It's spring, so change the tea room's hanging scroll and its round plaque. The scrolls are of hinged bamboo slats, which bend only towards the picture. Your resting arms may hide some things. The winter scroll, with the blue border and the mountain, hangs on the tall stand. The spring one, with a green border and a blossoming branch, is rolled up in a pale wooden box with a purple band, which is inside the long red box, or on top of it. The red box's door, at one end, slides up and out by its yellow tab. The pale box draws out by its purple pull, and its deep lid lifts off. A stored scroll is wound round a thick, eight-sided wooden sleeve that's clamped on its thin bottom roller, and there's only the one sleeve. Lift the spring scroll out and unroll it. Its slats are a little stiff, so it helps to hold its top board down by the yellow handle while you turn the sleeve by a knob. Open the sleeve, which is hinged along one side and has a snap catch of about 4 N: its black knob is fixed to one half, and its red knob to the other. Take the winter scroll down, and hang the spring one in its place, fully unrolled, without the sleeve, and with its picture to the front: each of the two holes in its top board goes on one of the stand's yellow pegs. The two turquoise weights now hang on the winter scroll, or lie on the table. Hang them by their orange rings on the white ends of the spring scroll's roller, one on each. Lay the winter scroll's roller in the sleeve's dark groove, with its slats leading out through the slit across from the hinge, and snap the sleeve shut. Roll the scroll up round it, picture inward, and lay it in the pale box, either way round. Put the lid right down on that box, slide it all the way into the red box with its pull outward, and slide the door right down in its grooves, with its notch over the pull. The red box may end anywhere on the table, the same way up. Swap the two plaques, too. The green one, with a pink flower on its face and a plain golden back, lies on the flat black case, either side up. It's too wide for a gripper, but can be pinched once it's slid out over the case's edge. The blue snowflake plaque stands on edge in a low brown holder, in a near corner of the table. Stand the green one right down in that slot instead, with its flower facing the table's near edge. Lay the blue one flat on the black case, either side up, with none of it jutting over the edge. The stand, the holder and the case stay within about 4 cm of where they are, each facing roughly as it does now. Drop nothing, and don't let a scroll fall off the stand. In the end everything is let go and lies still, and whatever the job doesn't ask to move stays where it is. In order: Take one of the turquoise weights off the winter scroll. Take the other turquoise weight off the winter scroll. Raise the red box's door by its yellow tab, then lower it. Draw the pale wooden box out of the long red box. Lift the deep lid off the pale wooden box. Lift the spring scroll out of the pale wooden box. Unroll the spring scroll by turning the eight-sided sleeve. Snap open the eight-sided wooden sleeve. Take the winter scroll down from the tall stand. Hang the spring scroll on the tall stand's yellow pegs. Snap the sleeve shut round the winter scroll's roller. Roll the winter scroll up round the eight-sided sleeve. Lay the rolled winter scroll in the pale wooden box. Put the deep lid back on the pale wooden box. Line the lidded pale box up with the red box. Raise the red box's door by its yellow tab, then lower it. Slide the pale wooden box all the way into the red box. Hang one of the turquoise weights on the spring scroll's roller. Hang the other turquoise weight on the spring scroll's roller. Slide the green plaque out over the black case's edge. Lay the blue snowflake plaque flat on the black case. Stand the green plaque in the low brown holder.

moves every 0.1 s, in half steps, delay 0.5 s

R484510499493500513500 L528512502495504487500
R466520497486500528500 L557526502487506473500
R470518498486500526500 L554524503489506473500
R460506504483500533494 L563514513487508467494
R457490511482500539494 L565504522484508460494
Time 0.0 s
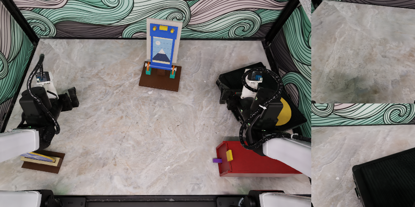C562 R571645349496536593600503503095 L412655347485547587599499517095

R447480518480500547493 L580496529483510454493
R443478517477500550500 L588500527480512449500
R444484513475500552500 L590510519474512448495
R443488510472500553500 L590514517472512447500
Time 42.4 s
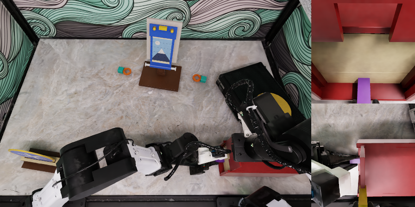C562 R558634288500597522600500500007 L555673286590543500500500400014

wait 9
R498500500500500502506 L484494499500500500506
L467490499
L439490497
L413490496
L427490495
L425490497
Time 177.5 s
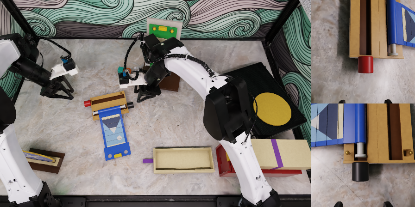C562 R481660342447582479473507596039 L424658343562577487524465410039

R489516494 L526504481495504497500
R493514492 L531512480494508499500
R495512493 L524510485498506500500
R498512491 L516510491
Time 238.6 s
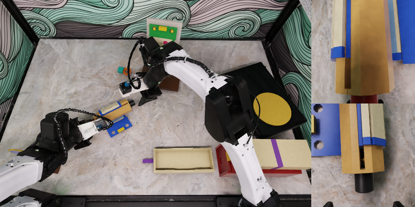C562 R481661341446582481451488586057 L441668320524568569539559429024

L505500497
hold
hold
hold
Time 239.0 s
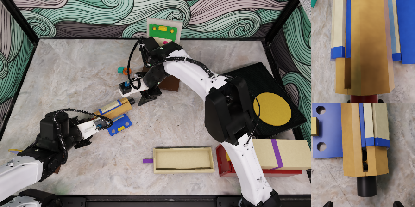C562 R481661341446582481451488586057 L441668320524567570539560430024

hold
hold
hold
R488516498500496500500
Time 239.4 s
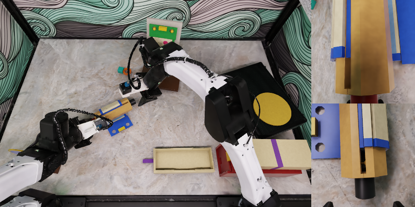C562 R481661341446582481451488586057 L442668320526567570539559429024

R478534497500494500500
R472542496
R472546496
R481528502
R490512508
R498508508
R501510506
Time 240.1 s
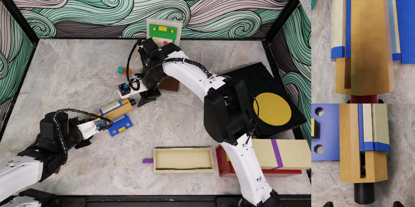C562 R479663340447582480450488586057 L442668320526567570539559429024

R501510504498502500460
R501510504498502500460
R501510504498502500461
R501510504498502500476
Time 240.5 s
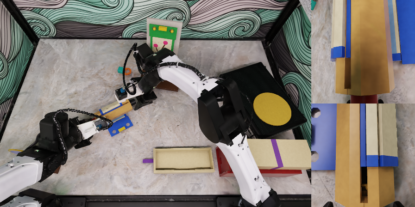C562 R476667339447582480448487584057 L442668320526567570539559429024

R502508502498502498476
R502504502498502498476
R501502504 L501496504502500500520
R501500504 L501496504502500500520
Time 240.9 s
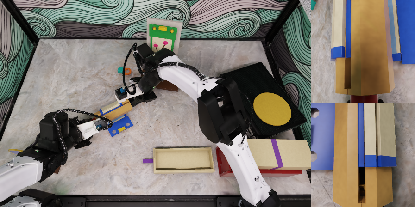C562 R476667340447582480448487584024 L442668320526567570539559429024

R501500504 L501496504502500500518
R500492502 L499508496
R500492502 L497512493493500503500
R500492502 L497512493493500503500
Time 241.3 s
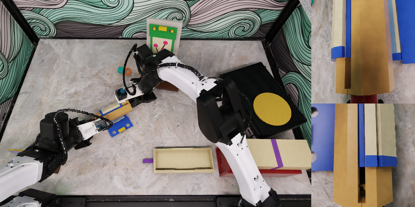C562 R476668339447582478448488584024 L442668319526568569539558429025

R488488516513500507490 L495506464482500496500
R477482530521500515490 L491500435471500490500
R472480537527500518490 L488496420466500487500
R475476533538502522490 L488494432455500482500
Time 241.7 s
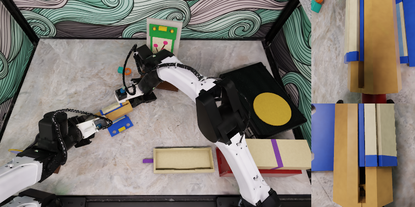C562 R476669340447582479449489585024 L442666321526565572539561431043

R480474528549502529490 L489502447441502477500
R483472525557504532490 L488506461434504474500
R481468525560504533490 L489514465432508472500
R478466526562504534490 L494524460432510472500
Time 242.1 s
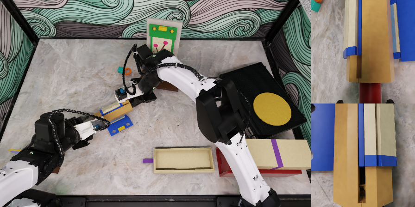C562 R476669340447582480449488585024 L441663318528565570541558430043

R478462528562504534490 L498520459434512472500
R478462526564504534490 L504516462436514476500
R481462523564504536490 L507514465435514480500
R484466517560504533490 L514512464433514486509
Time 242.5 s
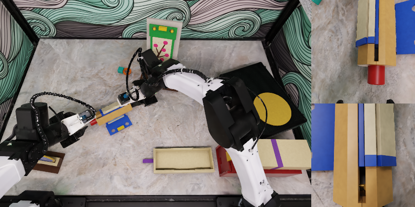C562 R476669340437578494452467581024 L436658317534576555550535421043

R487470514557504530490 L516510462432514492509
R492478511548504524490 L518508463431512496508
R497484505539504520490 L518506463429512497500
R499484506528504514490 L519506457427512499505
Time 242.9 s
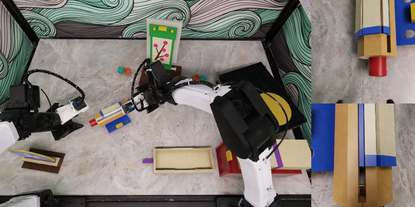C562 R476669339428568511458444571024 L434659318543584533550507414043

R499484506521504508490 L514506454424512502500
R499484506516504503490 L511506455432510502500
R499486506514504503490 L507506455442508502500
R499486506514502503490 L506504454451506502500
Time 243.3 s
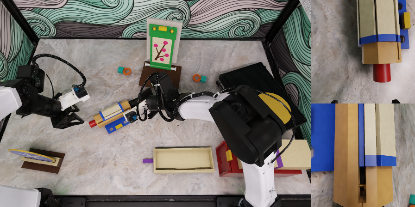C562 R475669339420556523466427559024 L435658323547588510547485413054

R499486504511502504490 L505504456456506503500
R501486504509502504490 L504504462458506504500
R501486504508502502490 L505504464461506502500
R501488506506502501490 L503504464461506502500
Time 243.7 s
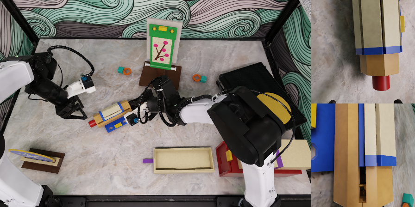C562 R475669339419553525468424557024 L437659326547587488543465417057

R501488504 L502502460465506503500
R501490504 L504500454469504502500
R502490502 L502500451471504502500
R500490502 L504500454473504502500
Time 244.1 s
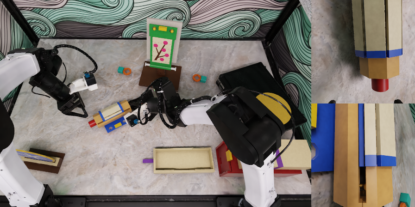C562 R475669339419551527469422554024 L437660327546586479542458420057

R498490500 L503500456475504501500
R498492500 L503500456477504501500
R496492497 L502500462479504502500
R496492497 L501500467484502501500
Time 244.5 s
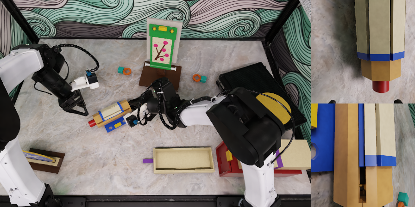C562 R475669339419552529469421553024 L437660328546585475542454422057

R496492497 L501500476485502501500
R496492497 L499500484492500500500
R496492497 L500500490
R496492499 L501500496
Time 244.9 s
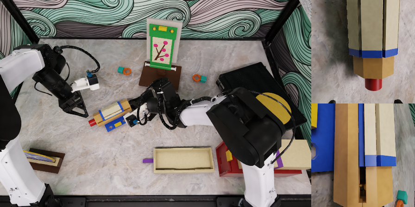C562 R475669339420552530469421553024 L437660326546584471541451423057

R496492499
R496492499
R496492499
R496494499
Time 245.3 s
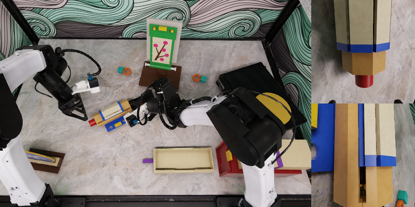C562 R475669339420552530469421553024 L437660323545582465541446426057

R496494499
R496494499
R496494499
R496496501
R498496502
R498496502
R498496502
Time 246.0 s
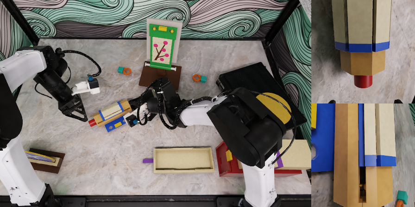C562 R475668339420552529469421553024 L437660322545582464541446427057

R497496504 L506510499
R498496502 L513520495
R498496502 L518530492
R498496502 L521530496
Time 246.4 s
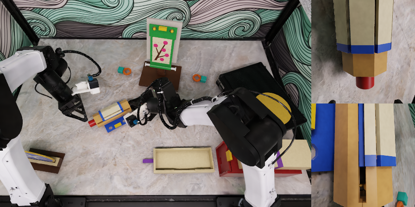C562 R475668339419552529469421553024 L437660322545582464541446427057

R500498502 L518528500506500499500
L518524504507498497500
L515522505507498497500
L515520505507498497500
L513512507505498497500
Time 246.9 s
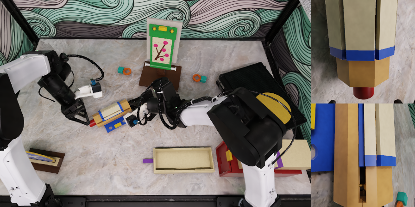C562 R475668339419552529469421553024 L439664319544581462541444428057

L511504508505498495500
L506498509505496495500
L507498508503496495500
L505496507503498496460
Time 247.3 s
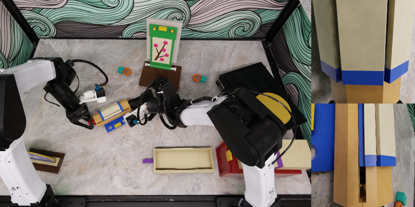C562 R475668339419551529469421553024 L441669318543582463541445427057

L505494507503498496460
L505494507503498496461
L503496507503498496476
L503496507503498496476
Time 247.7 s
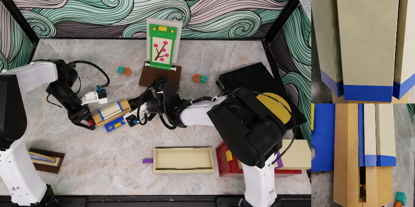C562 R475668339419551529469421553024 L442670318543583464541446426057

L503496507503498496476
R500500500500500500520 L505496507
R500500500500500500520 L505496507
R500500500500500500518 L505496507
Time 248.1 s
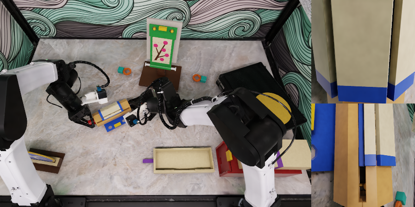C562 R475668339419551529469421553024 L442670318543582464541446427024

R505516497497500495500 L505496505
R505520495495500495500 L502496502
R505522495495500495500 L502496500
R527506487495500495500 L498500512511500504490
R545494481495500495500 L495502522522500511490
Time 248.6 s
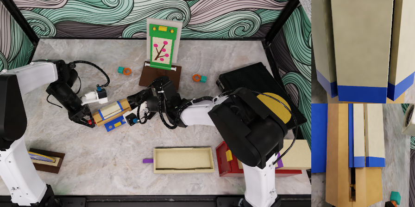C562 R475665340418548531472419551043 L442670318544582464541446426024

R546494477495500495500 L493504523522500511490
R548492477497498493500 L491502514523500515490
R547502481498500491500 L489504502519502516490
R550512478494500491500 L487506493516502520490
R545514481494500491500 L486506497516502520490
R536516483496500491500 L485508501513502517490
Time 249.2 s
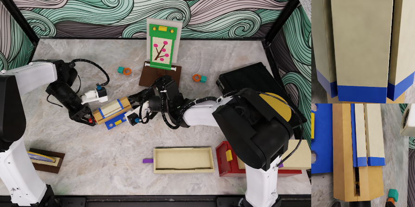C562 R478662339417547530472419552043 L443670321544585471543452423024

R528522485496500491500 L483508503520502521490
R521528488496500491500 L483506503527500526490
R519530490496500491500 L484504501537500530490
R518530492496500491500 L484500507541500531490
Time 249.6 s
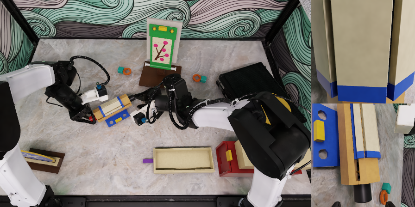C562 R483658337417547530473419551043 L443669322541589479544461420024

R518530492496502491500 L483504511541498531490
R518530492496502491500 L483508513537496530490
R516526493496502491500 L483510511532496525490
R511516498497502493500 L484510509526494522490
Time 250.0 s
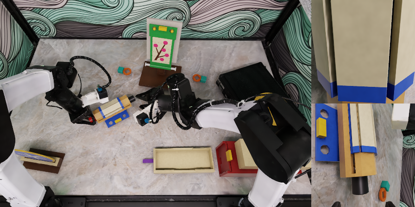C562 R484657336417547530472418551043 L443669320535593488546472416024

R505508503 L483508513519494518490
R504504503 L484506517515494515490
L485506521512496513490
L484506517512496513490
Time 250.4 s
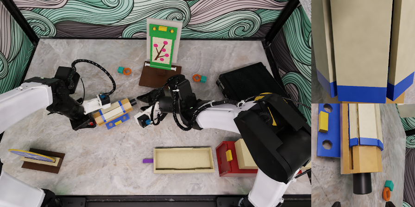C562 R485660335418549528470420552043 L443668318527596502546489412024

L487506516510496512490
L487506516510496510490
L487504514508496510490
L490502510507498508490
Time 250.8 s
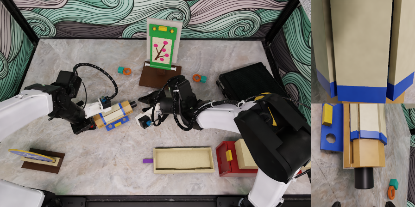C562 R486661335419551529469421553043 L443669317524597506547493412024

L492500507
L497500504
hold
hold
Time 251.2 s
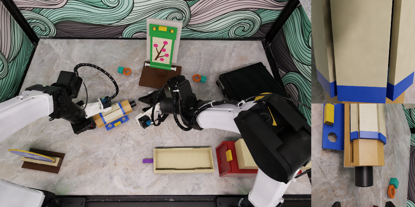C562 R486661335419551529469421553043 L442670318521597509548497412024

hold
hold
R524496485495504497508
R550494468489508494508
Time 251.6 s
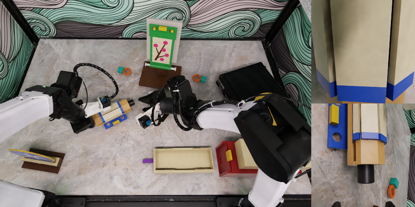C562 R486661335419551529469421553043 L441670319518598511549501413024

R571492456486512491500
R560492468487512493500
R560494468484512490508 L500480492
R565494463478514487508 L499462484
R575490452475516484505 L499446477
R557494463480512490500 L499454484
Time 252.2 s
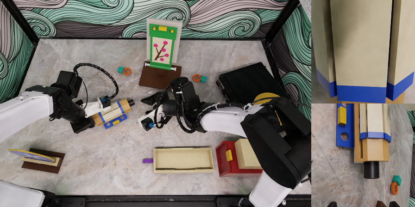C562 R490660332420553529469423555050 L441670319518598511549501413024

R557498461476512487507 L516458499498504500490
R564506456473514484507 L536458514496508499490
R576496449471516484500 L550452523498510500490
R581486445471516484505 L564462524496512499490
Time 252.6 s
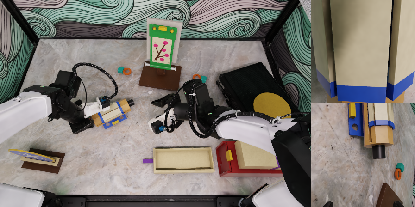C562 R502654326425558532469427561058 L441666317518598511549501413024

R581488443469516483505 L570480515494514501490
R580494441465516480500 L576490510491516502490
R580492441465516480500 L577492504491516502490
R579484443467516481500 L579490504496514501490
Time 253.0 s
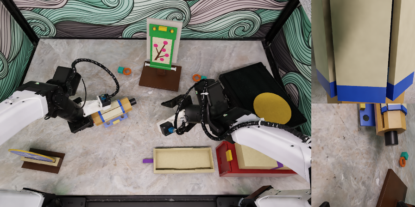C562 R509651322429563532470432567064 L444660317519597512545502411024

R577478447471514484500 L577488504496512501490
R577480445471512482500 L578490498496512501490
R579484443469512481500 L580492496497512504490
R577486443469512481500 L577494494497512504490
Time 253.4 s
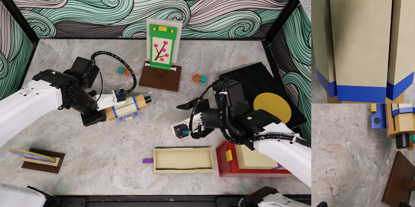C562 R523645314437571531473443578068 L459655320521597509534501406024

R578490441469512483515 L576494489497512504490
R578492439469510483515 L574494487497512504490
R576492440471510484508 L572494487497512504490
R576492440471508484508 L574496481499512504490
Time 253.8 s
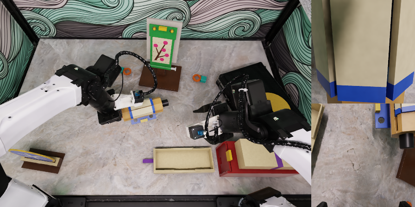C562 R535641308445579528478453586068 L472653319522597506524501403024

R576492438471508484508 L574498477499512504490
R574492438471508484505 L569498474499512504490
R572492438470506486505 L571498472499512504490
R570492439470506486500 L567498473499510504490
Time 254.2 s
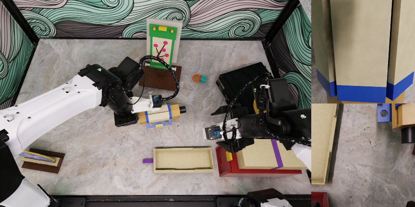C562 R548638302454585524484465592082 L486651315522597503514500401024

R563494442470504488500 L562500476499508504490
R547496451473500490500 L546502485
R539496459475500493500 L525504499
R534494466478500495500 L509506508
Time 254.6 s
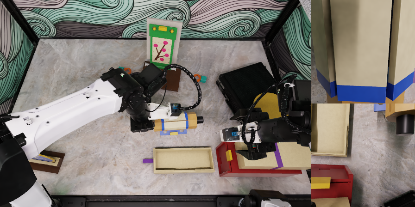C562 R561637296463591519491476597092 L498650309523597501505500400024

R530494472480500496500 L501506513
R526494475480500496500 L501506515
R519494477482498498500 L503506515
R517494479484498499500 L503506515
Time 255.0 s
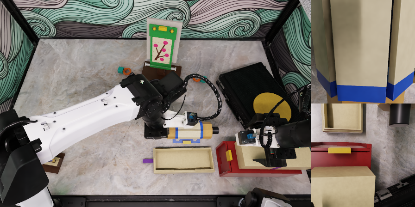C562 R571637291470594513496485599094 L507649303523597499499499400024

R515494479484500499500 L503504513
R514494481484500499500 L502502509
R514494481484500501500 L501500504
R510494482485500501500
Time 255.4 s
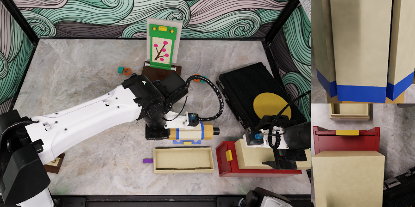C562 R576636290473596509498490600094 L507649304522598499500499400024

R502494482487498501500
R497494485489496504500
R495494485491496504500
R495494487491496504500
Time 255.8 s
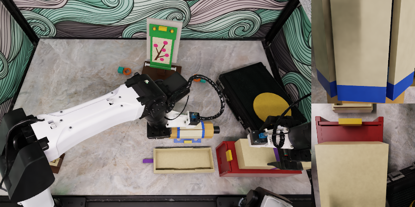C562 R579636289476597507500493600094 L507650305521598500501500400024

R495494487491498504500
R496496489491498504500
R496498491493498503500
R497500493
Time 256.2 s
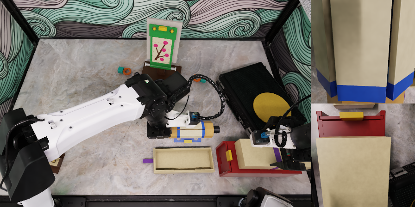C562 R580636288477597506500494600094 L507650305521598500501500400024

hold
hold
hold
hold
